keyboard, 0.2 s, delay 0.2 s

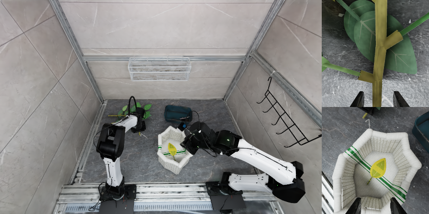R 131 651 314, -46 80 39, 65 1 76, 37. L -158 868 519, -5 97 25, 97 0 23, 37. Camera 902, 1 76 65, 100 -1 0

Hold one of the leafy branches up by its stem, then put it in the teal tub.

L> x37
